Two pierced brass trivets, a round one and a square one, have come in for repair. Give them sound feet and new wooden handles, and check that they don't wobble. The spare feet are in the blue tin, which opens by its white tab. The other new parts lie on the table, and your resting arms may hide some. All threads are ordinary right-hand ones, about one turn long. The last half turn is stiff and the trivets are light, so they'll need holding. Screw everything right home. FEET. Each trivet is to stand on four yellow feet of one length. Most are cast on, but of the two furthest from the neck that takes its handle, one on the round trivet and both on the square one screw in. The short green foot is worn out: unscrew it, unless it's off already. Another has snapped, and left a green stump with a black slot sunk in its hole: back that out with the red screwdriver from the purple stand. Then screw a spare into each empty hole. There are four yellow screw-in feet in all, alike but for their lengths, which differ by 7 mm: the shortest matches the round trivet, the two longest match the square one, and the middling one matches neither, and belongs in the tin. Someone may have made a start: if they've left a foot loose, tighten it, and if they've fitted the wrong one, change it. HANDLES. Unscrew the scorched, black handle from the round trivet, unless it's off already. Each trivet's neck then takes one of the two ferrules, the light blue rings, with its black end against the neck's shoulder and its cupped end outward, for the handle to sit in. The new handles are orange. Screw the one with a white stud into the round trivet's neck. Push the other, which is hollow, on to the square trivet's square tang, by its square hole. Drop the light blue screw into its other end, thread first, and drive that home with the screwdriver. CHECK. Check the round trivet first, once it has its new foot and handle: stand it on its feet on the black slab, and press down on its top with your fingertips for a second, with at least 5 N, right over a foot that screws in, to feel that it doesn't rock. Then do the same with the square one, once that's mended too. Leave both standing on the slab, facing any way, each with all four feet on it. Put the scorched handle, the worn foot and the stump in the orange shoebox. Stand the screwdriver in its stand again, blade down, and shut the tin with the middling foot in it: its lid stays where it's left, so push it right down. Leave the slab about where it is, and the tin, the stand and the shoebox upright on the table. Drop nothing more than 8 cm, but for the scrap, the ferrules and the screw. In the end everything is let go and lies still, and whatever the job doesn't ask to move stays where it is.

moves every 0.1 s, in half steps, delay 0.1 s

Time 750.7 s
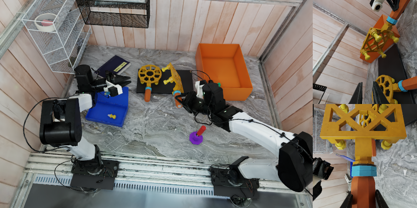C559 R528684372440554560563577493028 L473671388594509534513581442011

R552572599528506375490 L459564534385438510500
R554568593524502376490 L456564529382434511500
R553566580515498384490 L457566527382430511500
R551564569511498391490 L456564522381426513500
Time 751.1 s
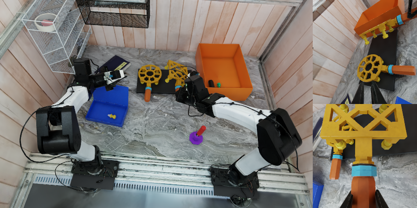C559 R531696386475570567594533501028 L466673396578534552532550419008

R545554547507500421490 L457564519383422514491
R536546525506502445490 L455570518385420516491
R530536513503504468490 L450580514386416519500
R520530510504506480490 L447584509387416521500
